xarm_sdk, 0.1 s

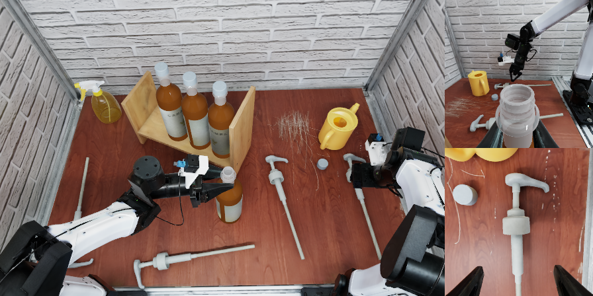R 313 -426 96, 33 -1 -95, -4 -100 0, 74. L 252 -19 248, 8 -100 -1, -100 -8 0, 29. Camera -49 -22 892, 52 2 -86, -2 -100 -3
right.set_servo_cartesian([312.8, -426.3, 96.4, -179.9, -19.0, -2.1])
right.set_gripper_position(708)
left.set_servo_cartesian([251.6, -18.5, 247.6, -174.7, -89.6, -90.7])
left.set_gripper_position(276)

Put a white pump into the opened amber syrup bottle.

right.set_servo_cartesian([330.2, -427.6, 72.1, -179.9, -17.2, -2.1])
right.set_gripper_position(721)
left.set_servo_cartesian([251.8, -18.6, 247.6, -168.8, -89.5, -96.5])
left.set_gripper_position(0)
